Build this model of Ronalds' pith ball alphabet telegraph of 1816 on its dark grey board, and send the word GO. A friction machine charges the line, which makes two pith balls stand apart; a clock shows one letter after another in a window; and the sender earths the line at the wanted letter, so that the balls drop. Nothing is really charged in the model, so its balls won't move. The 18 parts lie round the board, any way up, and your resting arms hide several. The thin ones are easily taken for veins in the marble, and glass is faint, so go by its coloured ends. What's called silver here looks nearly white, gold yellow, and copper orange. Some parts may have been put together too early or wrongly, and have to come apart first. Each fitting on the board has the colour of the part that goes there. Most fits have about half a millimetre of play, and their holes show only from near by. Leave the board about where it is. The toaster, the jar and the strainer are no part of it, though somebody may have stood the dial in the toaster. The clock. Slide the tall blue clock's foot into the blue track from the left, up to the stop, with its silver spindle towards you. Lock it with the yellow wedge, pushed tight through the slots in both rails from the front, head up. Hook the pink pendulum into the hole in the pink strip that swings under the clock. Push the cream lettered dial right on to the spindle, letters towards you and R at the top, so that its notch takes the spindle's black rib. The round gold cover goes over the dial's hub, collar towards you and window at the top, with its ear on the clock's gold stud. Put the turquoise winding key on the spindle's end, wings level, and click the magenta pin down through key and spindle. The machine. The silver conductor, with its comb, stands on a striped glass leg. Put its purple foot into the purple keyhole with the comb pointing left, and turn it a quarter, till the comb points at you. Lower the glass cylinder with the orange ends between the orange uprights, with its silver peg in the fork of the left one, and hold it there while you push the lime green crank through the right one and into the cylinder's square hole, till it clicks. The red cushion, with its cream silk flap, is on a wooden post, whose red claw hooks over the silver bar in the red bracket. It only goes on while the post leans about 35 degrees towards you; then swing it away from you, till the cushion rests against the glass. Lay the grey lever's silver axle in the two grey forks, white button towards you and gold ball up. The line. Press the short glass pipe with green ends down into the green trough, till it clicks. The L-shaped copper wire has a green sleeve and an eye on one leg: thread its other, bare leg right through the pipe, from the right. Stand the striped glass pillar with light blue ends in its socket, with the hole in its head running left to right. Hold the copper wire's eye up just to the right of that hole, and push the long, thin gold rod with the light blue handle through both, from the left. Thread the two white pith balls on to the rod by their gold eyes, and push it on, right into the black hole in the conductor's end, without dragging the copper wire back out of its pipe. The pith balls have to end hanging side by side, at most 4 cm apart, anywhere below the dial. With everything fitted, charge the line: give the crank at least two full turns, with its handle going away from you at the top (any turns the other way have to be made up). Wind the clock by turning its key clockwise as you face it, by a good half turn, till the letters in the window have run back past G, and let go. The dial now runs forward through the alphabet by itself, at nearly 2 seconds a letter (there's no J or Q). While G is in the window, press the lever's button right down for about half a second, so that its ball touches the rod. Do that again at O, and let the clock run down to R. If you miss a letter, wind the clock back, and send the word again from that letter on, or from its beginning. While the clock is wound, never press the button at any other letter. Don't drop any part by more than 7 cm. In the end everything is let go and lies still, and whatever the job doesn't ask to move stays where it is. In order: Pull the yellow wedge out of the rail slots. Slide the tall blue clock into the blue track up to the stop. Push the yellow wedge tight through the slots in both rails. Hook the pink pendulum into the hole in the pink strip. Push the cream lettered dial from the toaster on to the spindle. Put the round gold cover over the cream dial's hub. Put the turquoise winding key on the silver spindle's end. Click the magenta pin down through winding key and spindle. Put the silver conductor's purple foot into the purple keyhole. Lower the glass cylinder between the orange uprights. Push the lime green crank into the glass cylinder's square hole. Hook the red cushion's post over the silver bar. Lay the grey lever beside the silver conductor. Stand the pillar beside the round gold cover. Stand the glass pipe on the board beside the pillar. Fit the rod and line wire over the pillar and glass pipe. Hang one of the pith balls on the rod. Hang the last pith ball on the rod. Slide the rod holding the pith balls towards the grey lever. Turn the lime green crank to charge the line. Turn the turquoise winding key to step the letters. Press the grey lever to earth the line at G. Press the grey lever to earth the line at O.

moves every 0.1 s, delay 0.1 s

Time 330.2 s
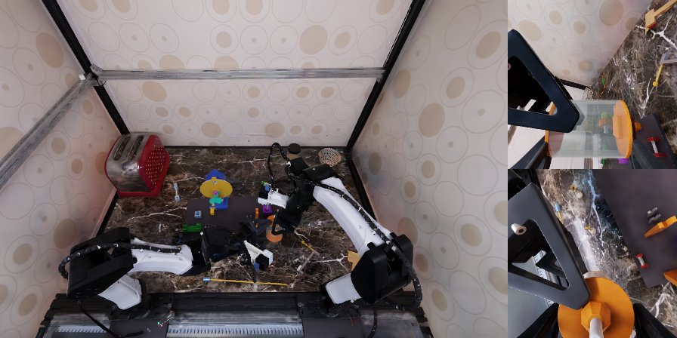C551 R519671330454587485533533588065 L514675326589516543502593463067

R508488497498498499500
R504496495498498499500
R502497498
R502497500
R502497501
